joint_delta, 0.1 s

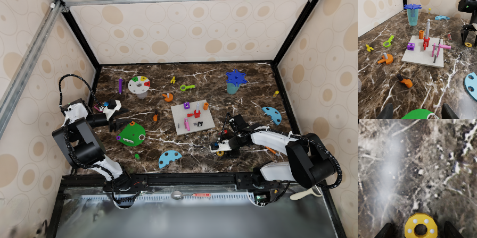R joints 26 77 26 -32 -28 -73, 141 -153 14, -9 47 -88, 99 17 -1, 61. L joints 32 93 60 -78 67 113, 268 286 179, 35 -86 -37, -93 -37 0, 56. Camera -150 43 923, 47 1 -88, -2 -100 -2

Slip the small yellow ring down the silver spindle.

R503506496517504505501 L500500500501500500501
